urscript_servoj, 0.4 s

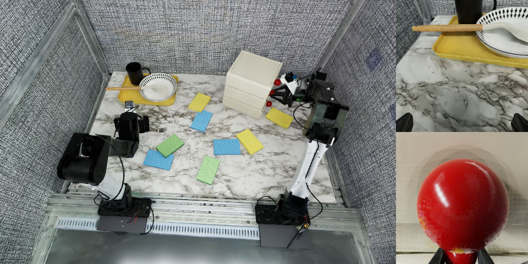R joints -18 140 115 -50 -67 -72, 531 -318 119, 40 84 -38, 90 -43 0, 31. L joints -4 86 22 38 -19 -1, 376 335 92, 87 27 -42, 24 -96 -13, 93. Camera -200 6 900, 54 3 -84, 5 -100 0
servoj([-0.3215, 2.4374, 2.0126, -0.8652, -1.1642, -1.2603]) # right
rq_move(171) # right
servoj([-0.0627, 1.5095, 0.3914, 0.6609, -0.3373, -0.0105]) # left
rq_move(0) # left

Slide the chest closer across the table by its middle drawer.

servoj([-0.3044, 2.2592, 1.7030, -0.5330, -1.0927, -1.0353]) # right
rq_move(255) # right
